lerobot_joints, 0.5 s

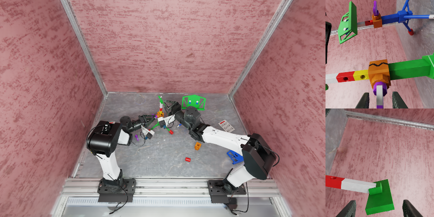R joints 43 92 57 34 0 -97, 368 44 295, 72 69 -4, -7 13 99, 60. L joints -8 106 30 76 52 99, 368 121 164, 50 -87 0, 14 8 -99, 30. Camera -120 75 863, 63 -2 -78, 0 -100 3
{"right_j1.pos": 43.2, "right_j2.pos": 92.3, "right_j3.pos": 56.9, "right_j4.pos": 33.9, "right_j5.pos": -0.4, "right_j6.pos": -97.1, "right_grip.pos": 65, "left_j1.pos": -7.9, "left_j2.pos": 106.2, "left_j3.pos": 30.3, "left_j4.pos": 76.1, "left_j5.pos": 52.2, "left_j6.pos": 99.1, "left_grip.pos": 32}

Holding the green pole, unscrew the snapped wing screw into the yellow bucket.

{"right_j1.pos": 43.2, "right_j2.pos": 94.8, "right_j3.pos": 59.3, "right_j4.pos": 34.4, "right_j5.pos": -0.1, "right_j6.pos": -97.0, "right_grip.pos": 66, "left_j1.pos": -8.1, "left_j2.pos": 106.4, "left_j3.pos": 30.8, "left_j4.pos": 75.6, "left_j5.pos": 52.1, "left_j6.pos": 99.0, "left_grip.pos": 33}
